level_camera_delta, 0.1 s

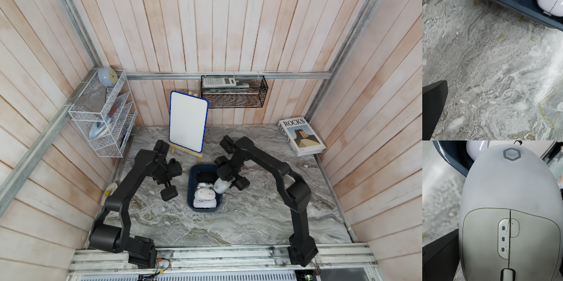R 73 802 407, -27 94 -21, -59 1 81, 58. L -184 764 373, 16 98 7, 41 0 -91, 86. Camera 901, 0 77 64, 100 0 0

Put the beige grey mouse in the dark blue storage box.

R453496520499540502494 L500500500500500500501
